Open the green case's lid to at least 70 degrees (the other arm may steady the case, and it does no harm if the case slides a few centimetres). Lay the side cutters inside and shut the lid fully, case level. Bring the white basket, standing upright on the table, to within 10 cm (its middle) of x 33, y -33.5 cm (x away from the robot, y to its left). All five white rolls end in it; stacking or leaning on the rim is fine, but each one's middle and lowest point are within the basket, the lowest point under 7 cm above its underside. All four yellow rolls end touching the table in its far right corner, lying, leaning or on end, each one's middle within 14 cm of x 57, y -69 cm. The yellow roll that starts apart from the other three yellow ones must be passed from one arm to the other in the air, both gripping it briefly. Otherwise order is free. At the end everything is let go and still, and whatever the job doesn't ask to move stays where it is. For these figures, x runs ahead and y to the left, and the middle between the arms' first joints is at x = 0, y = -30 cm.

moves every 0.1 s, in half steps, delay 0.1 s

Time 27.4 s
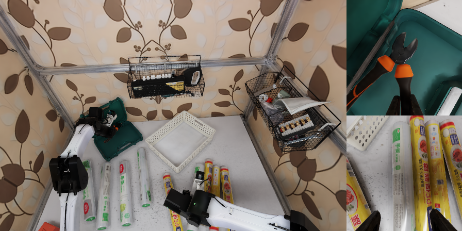C546 R522692315516581556597499475065 L412701409519586547595497468013

L498490500
L512510499
L524530498
L526542498
L526542506
L513534511506496500490
L501528516508494503490
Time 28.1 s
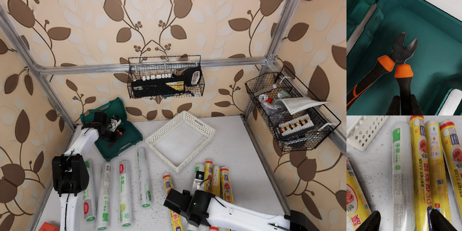C546 R522692315516581556597499475065 L417709406521587544594495466013

L495528514506494502490
L493526512506494502490
L493520510504494502490
L493514508502494502490
L493506508
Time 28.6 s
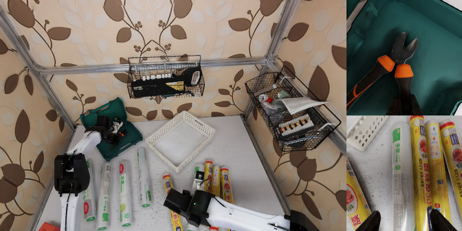C546 R522692315516581556597499475065 L418714407520586546594496466013

L494506506
L494506506
L494508504
L494508502
L496506502
